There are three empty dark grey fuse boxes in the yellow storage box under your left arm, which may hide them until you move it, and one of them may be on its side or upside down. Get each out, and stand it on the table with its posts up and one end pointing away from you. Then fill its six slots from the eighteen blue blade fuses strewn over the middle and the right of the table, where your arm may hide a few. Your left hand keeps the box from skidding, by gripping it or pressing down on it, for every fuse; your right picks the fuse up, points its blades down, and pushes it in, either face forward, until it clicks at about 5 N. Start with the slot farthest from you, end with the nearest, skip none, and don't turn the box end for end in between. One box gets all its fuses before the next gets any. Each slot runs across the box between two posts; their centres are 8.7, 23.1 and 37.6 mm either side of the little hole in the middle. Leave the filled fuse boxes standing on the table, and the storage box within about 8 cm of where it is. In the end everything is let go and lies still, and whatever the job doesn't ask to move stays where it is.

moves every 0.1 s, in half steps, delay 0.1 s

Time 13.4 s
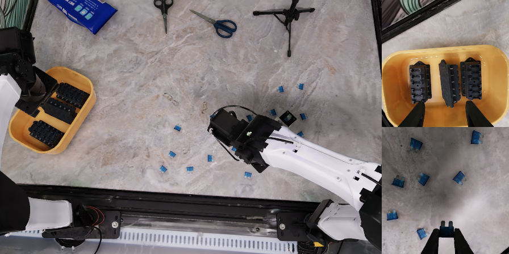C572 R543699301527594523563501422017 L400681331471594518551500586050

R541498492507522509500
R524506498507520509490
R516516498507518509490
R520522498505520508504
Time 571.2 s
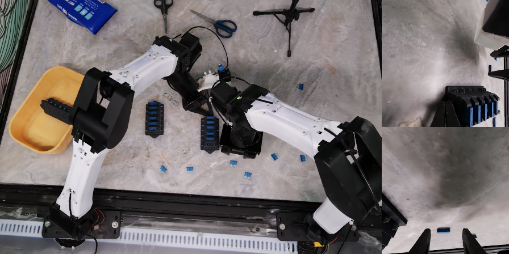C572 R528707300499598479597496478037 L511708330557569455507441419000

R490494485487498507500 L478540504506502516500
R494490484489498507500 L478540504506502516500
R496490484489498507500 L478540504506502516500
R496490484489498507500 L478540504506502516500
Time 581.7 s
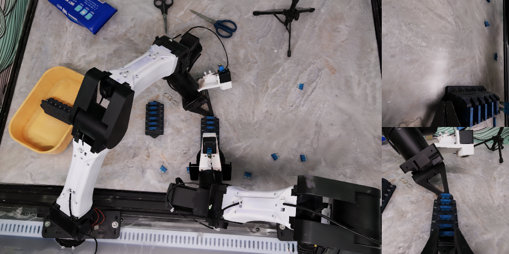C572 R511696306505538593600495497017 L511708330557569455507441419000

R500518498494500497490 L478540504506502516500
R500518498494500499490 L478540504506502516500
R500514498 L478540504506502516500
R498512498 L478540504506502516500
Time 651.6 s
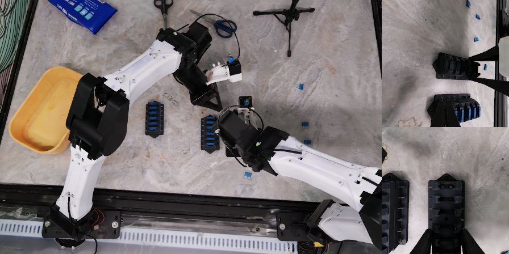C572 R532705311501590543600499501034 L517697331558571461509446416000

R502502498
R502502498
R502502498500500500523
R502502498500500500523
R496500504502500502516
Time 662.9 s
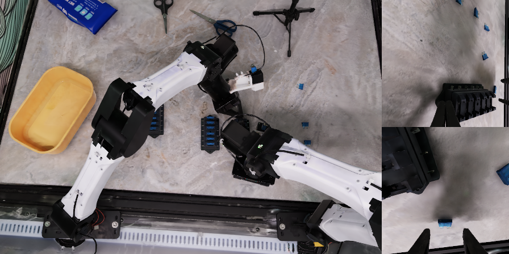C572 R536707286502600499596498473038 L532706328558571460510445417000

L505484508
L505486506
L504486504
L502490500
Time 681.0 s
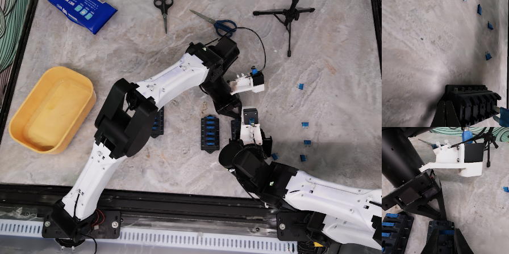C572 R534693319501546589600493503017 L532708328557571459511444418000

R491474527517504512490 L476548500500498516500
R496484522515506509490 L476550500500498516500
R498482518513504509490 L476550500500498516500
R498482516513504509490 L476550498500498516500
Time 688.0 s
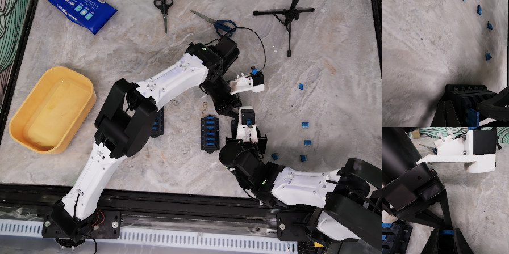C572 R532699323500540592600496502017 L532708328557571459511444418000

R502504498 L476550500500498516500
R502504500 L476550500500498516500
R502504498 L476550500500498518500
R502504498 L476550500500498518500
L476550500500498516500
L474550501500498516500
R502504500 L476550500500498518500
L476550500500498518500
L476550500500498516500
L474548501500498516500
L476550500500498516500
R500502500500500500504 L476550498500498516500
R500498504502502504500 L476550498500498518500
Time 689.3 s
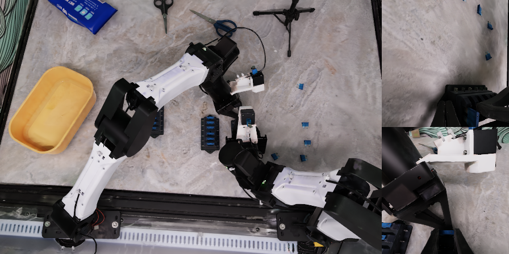C572 R532699323500540592600496502017 L532708328557571459511444418000

R499496506505504506514 L476550500500498516500
R499494508507504507500 L474550501500498516500
R499488508509504507506 L474548501500498516500
R499476510511506509500 L476550498500498518500
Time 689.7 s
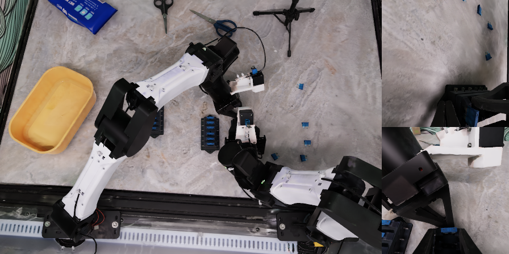C572 R532701323499541591600496503029 L532708328557571459511444418000

R499458510511506511500 L476550498500498518500
R497440510513506513500 L476550498500498518500
R501424510509506511500 L474550501500498518500
R503408510509506511500 L474550501500498518500
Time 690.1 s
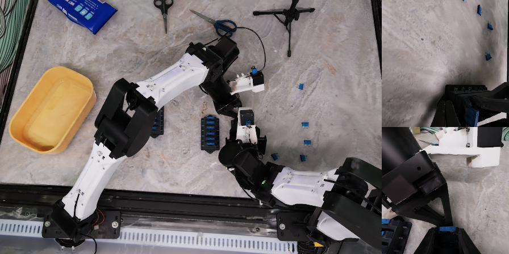C572 R532700322499542591600495503028 L532708328557571459511444418000

R521412508499508510500 L474550501500498518500
R544428502489508507500 L474550501500498518500
R572452493476510504500 L474550501500498518500
R583466486468508501500 L474550501500498518500
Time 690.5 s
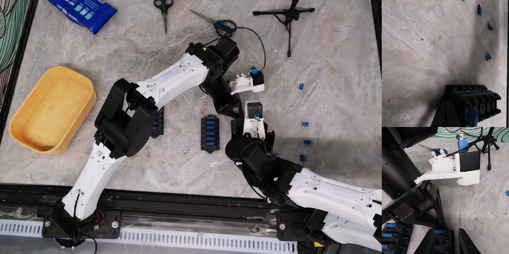C572 R536691322499547588600497502028 L532708328557571459511444418000

R567474487472504501500 L474550501500498518500
R557476486474502503500 L484520504503498510500
R551478487474500503500 L492492505504498502500
R555470489476500502500 L503464508508500495500
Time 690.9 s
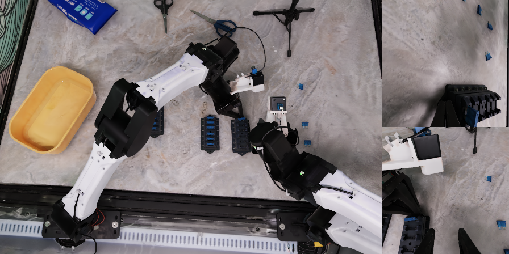C572 R549692318503564576600497499028 L532708328557571459511444418000

R538462496486498503500 L503460510507500493500
R544462496482496504500 L501452512511500493500
R554462497474494503500 L500444516513500491500
R555460505468496501500 L494424523517500486500
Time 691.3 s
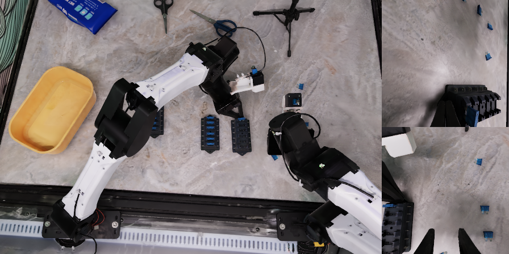C572 R558692314504578563600497497028 L532708328557571459511444418000

R537460506464492500500 L491402527523500484500
R517470508460488500500 L485394516529500487500
R511476509460490498500 L477394506533500493500
R515476511460492498500 L468412485542500502500
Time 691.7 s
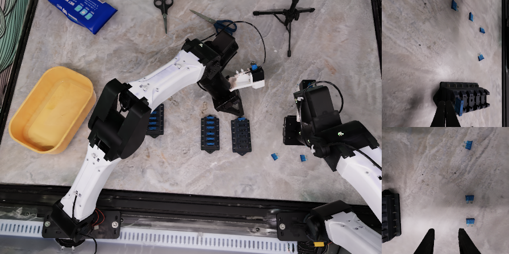C572 R565690314504592540600498496028 L531701328559572462509448415000

R516476515462494498500 L467430471551500509500
R519476514462494498500 L470448459558498514500
R521478512461494496500 L482454456562498514500
R519478510469494495500 L488458461564496514500
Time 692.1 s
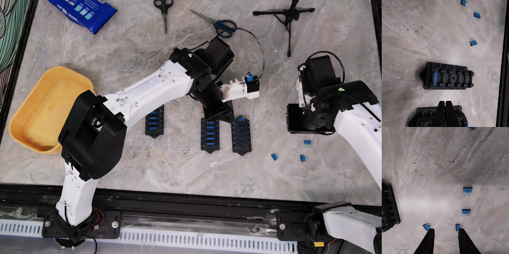C572 R567690315503599513600497497028 L524694320551582475511465407000

R517478508476494496500 L485462471566492514500
R515480507489494495500 L493470475566490514500
R513480509500494496500 L503476472565490512500
R511480511508494495500 L523484470563488510500
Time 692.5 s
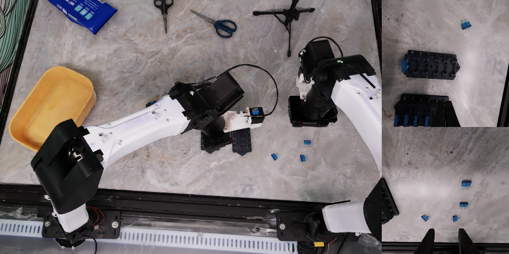C572 R568689315503600496600497499028 L521694308540592496510492401000

R510480517510496495500 L535490468561488510500
R510480523512496495500 L531484489549486503500
R511480525514496497500 L530488501544484500500
R508484523514498497500 L525500506538484500500
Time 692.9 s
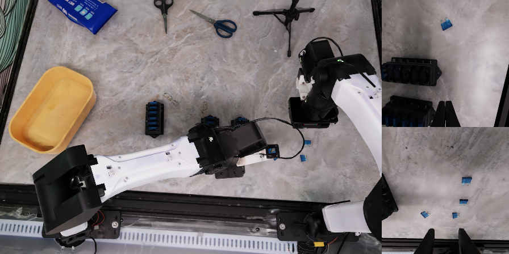C572 R568688314503600495600497500028 L527696296533593517507516401000

R508490515510498497500 L519506510532484501500
R505492512508500497500 L519514514524488500500
R505492510508500497500 L516514523518490496500
R503492508506500497500 L517508528515490492500
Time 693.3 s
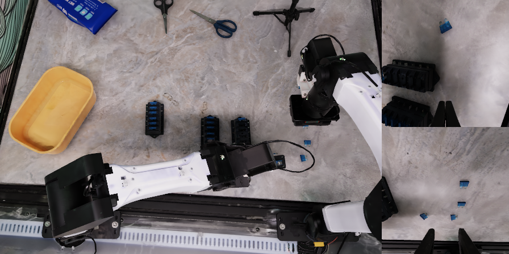C572 R569688316504600497600496501028 L529699295528592529509527404000

R503494506 L517504528513492493500
L515502527509492491500
L513502525509494491500
L510498523507494491500
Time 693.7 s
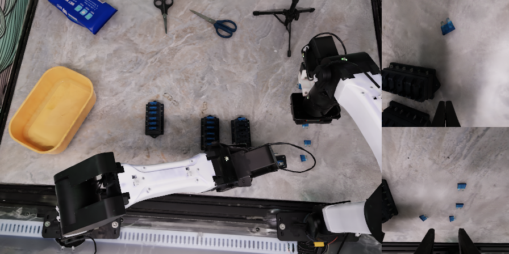C572 R569687317505600500600495501028 L530703296527591531510530405000

L509498525507494493500
L507500527507494493500
L507500525507494493500
L507496525507494493500
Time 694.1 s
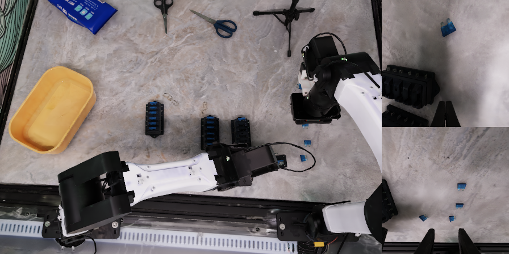C572 R569687317505600500600495501028 L531705297528591531510530405000

L504492522507496493500
L504490522507496493500
L502490520507496493500
L502490520507496493500
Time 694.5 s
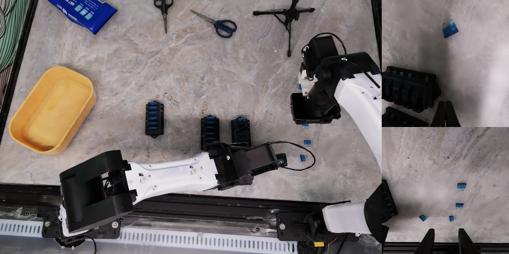C572 R569687317505600500600495501028 L531705297528591532511530405000

L502490518508496495500
L504486516506496495500
L505486512506498495500
L505488508
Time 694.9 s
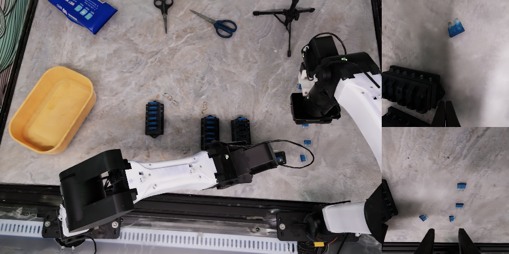C572 R569687317505600500600495501028 L531705299528590534513531406000

L504488504
L502490502
L500492500
L500492500
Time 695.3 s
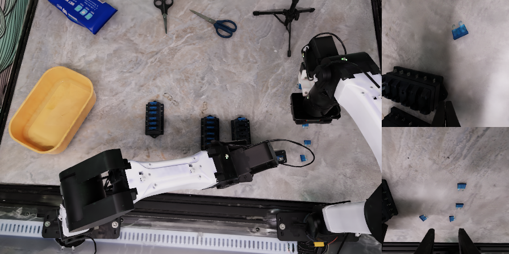C572 R569687317505600500600495501028 L532705300529589535513532406000

L500492500
L500492500
L500494498
L500496498
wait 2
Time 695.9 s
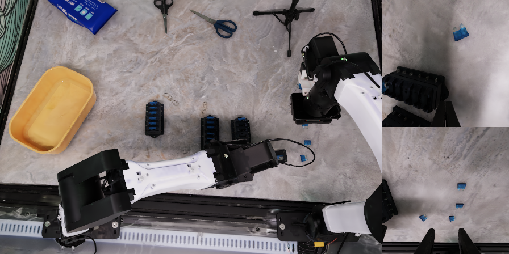C572 R569687317505600500600495501028 L532704300530589535514533406000

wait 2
R486500501 L500502502
R472500503 L503500506502498500500
R444506508 L503500510
R422510508 L505502514504496498500
R418514508 L505502514506496497500
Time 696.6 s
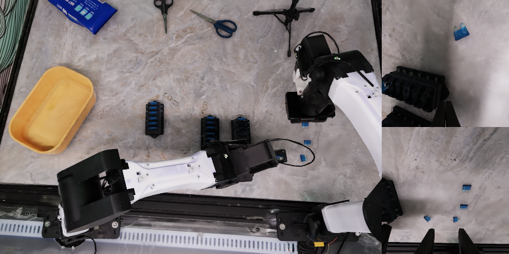C572 R565687318505600500600495502028 L532704300530589536514533407000

R419516512500508502500 L505504514506498497500
R419518516502510502500 L505506512
R411522519502510502500 L503508512
R433518515502508502500 L503508510
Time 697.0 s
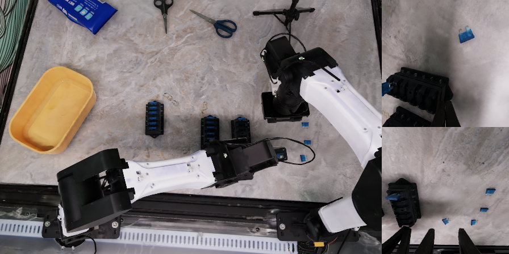C572 R552689319506600499600494504028 L532703302531587537515534407000

R433520515502508502500 L503512508502498502500
R431522517502510502500 L503516506
R432522519502508502500 L502518504
R441526514502506502500 L500522504500498504500
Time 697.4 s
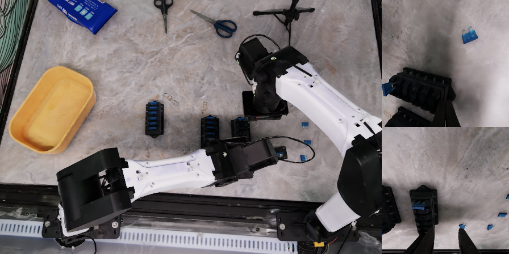C572 R541692321506600499600494503028 L532703302531587538516535408000

R457526510500506502500 L498526502501498506500
R471524511500506502500 L496532500499498508500
R477522508500506502500 L496536500499498508500
R484518506 L496538498497498508500
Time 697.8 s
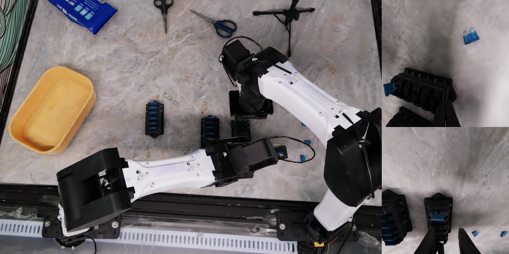C572 R535695323506600499600494502028 L532703303531587539516536408000

R486514503 L496540498497500508500
R488512501 L496536498497500508500
R490510499 L496534498499500508500
R490510497 L496532498499500506500
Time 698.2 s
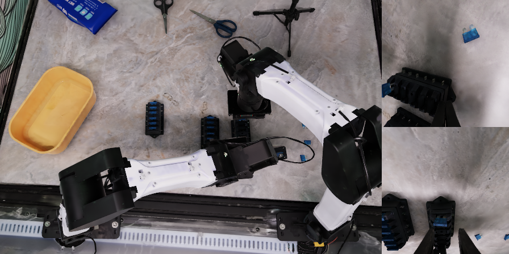C572 R534696324506600499600494500028 L532704303530587539516535408000

R492508497 L498532498499500506500
R494508497 L496532500499500506500
R496506498 L498530500499500506500
R500504498 L491534495497500510500
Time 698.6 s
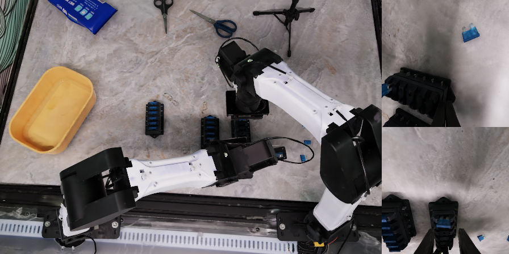C572 R533697324505600499600495500028 L532706303529588538515535408000

L485532491495500511500
L487520491495500509500
L481528488493500511500
L476532484491500515500
L472536483491502515500
L470540481490502517500
L468544479488502519500
L461548476488502521500
L461550476486502521500
L461550476486502521500
L461550476486502521500
L461550476488502521500
L461550476488502521500
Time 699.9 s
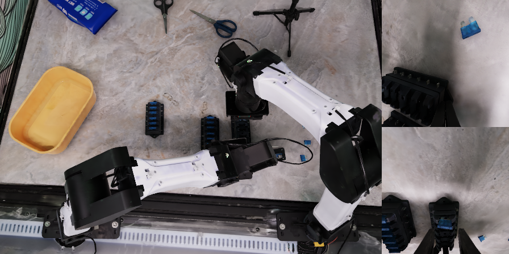C572 R533698323505600499600495500028 L532708303528588538515535408000

L461550476488502521500
L460550478488502521500
L460550478488502521500
L461550476488502521500
R498500500500498502482 L461550476488502521500
R496500500500498502482 L461550476488502521500
R496502498500500502488 L461550476488502521500
R494504501 L461550476486502521500
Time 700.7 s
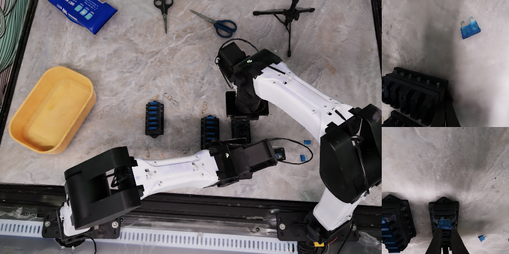C572 R533698323505600499600495500009 L532708303528588538515535408000

R496506500498500502500 L459550476486502521500
R496506502 L460550478488502521500
R498508502 L461550476488502521500
R500510502498500498500 L461550476488502521500
